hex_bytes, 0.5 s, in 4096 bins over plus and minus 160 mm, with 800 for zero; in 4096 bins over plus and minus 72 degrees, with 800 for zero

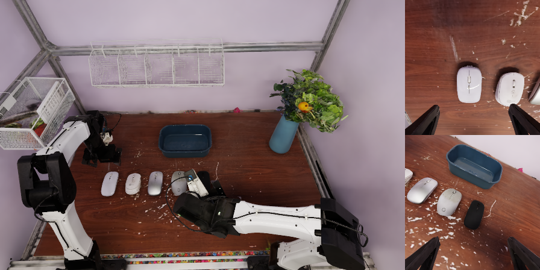R -7 716 342, -15 59 79, 90 -26 36, 88. L -387 778 486, 0 100 0, 100 0 5, 88. Camera 886, 0 77 63, 100 0 0

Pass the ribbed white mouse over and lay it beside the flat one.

80080080080080080000D7FE8018087F87F6806000
